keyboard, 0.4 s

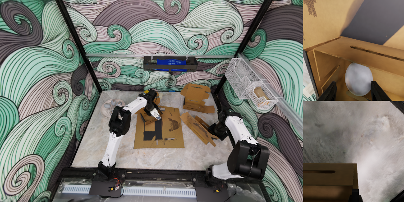R 400 777 350, -1 100 -2, 56 -1 -83, 6. L 13 829 594, 28 94 21, -78 34 -53, 51. Camera 882, -1 76 65, 100 1 0

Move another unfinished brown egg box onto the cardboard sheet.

R> a26 r6 w20 q17 x4 L> a18 r41 s19 i3 q1 x1
